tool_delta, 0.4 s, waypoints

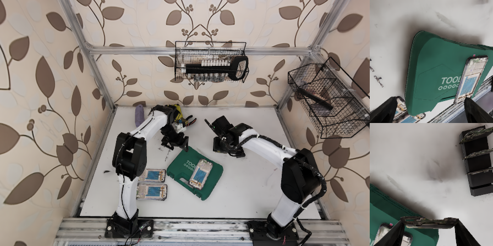R 182 783 475, -2 95 33, 99 6 -11, 63. L -33 784 476, 37 91 -19, 84 -41 -36, 85. Camera 899, 0 77 63, 100 1 0

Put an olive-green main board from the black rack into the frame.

R443455496491443525495 L503497489481498507499
